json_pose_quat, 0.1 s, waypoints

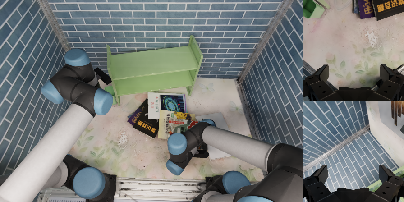R 288 -228 191, 78 -62 -9, 27 47 -84, 85. L 328 302 305, -3 0 -100, -68 -74 2, 85. Camera -113 29 1000, 55 3 -83, 2 -100 -2
{"right": {"position": [0.288, -0.228, 0.191], "rotation": [0.450, -0.127, 0.728, -0.501], "gripper": 0.085}, "left": {"position": [0.328, 0.302, 0.305], "rotation": [0.004, 0.931, -0.364, -0.012], "gripper": 0.085}}

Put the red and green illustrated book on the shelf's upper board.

{"right": {"position": [0.255, -0.159, 0.119], "rotation": [0.405, -0.372, 0.703, -0.452]}, "left": {"position": [0.328, 0.302, 0.304]}}
